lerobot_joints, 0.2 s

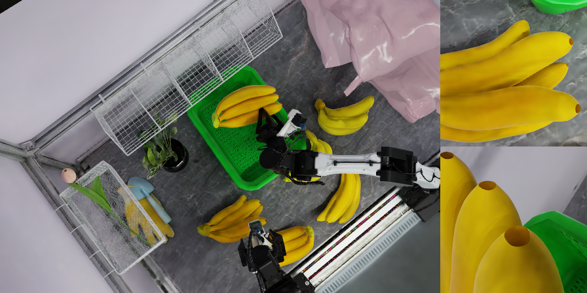R joints 47 132 101 2 67 79, 497 -3 169, 91 -38 -19, -37 -52 -77, 33. L joints -6 47 50 -56 8 13, 222 256 192, 56 -20 -81, -37 -93 -2, 83. Camera 336 292 1587, 12 -9 -99, -62 -78 0
{"right_j1.pos": 47.0, "right_j2.pos": 132.4, "right_j3.pos": 100.6, "right_j4.pos": 2.3, "right_j5.pos": 66.7, "right_j6.pos": 79.1, "right_grip.pos": 36, "left_j1.pos": -6.0, "left_j2.pos": 47.0, "left_j3.pos": 49.9, "left_j4.pos": -56.4, "left_j5.pos": 8.2, "left_j6.pos": 13.3, "left_grip.pos": 91}

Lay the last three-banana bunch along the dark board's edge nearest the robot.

{"right_j1.pos": 47.0, "right_j2.pos": 131.4, "right_j3.pos": 99.3, "right_j4.pos": 2.7, "right_j5.pos": 66.0, "right_j6.pos": 79.1, "right_grip.pos": 0, "left_j1.pos": -6.0, "left_j2.pos": 47.0, "left_j3.pos": 49.9, "left_j4.pos": -56.4, "left_j5.pos": 8.2, "left_j6.pos": 13.3, "left_grip.pos": 88}
